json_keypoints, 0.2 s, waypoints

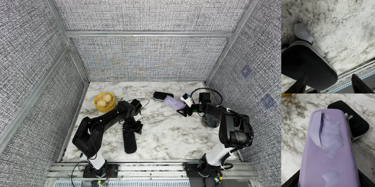R 393 -235 90, 44 64 -63, 76 -64 -11, 83. L 210 105 88, -17 -21 -96, -33 -91 25, 73. Camera -123 68 887, 64 0 -77, 0 -100 0
{"right": {"points": [340.3, -311.9, 166.1, 354.2, -202.8, 95.7, 432.6, -268.1, 84.8]}, "left": {"points": [230.8, 129.4, 203.8, 194.3, 62.2, 100.2, 225.4, 147.1, 76.4]}}

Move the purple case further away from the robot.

{"right": {"points": [369.3, -330.6, 181.7, 428.4, -242.7, 108.8, 473.0, -323.7, 105.9]}, "left": {"points": [184.3, 144.4, 217.2, 182.0, 84.1, 101.0, 174.8, 188.5, 94.3]}}
